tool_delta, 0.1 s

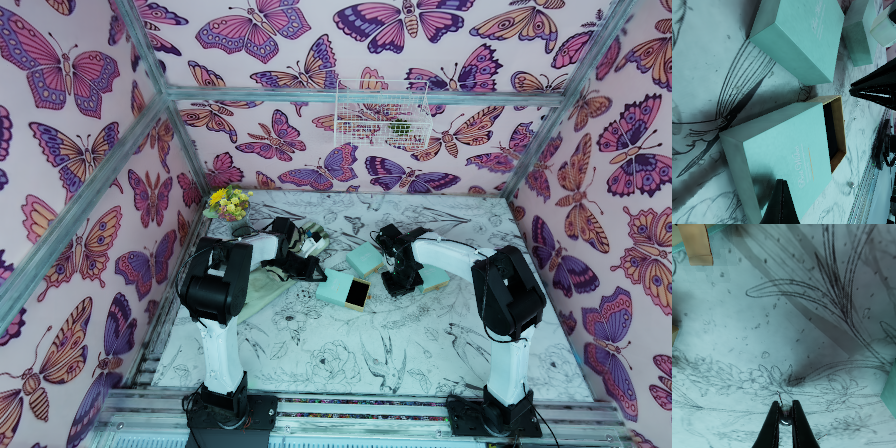R 190 833 424, 2 100 -3, 96 -1 28, 12. L -30 813 463, 75 65 -5, 59 -71 -40, 0. Camera 861, 1 77 64, 100 -1 0

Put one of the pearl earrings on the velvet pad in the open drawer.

R504476447501503501494 L495494500504498498500
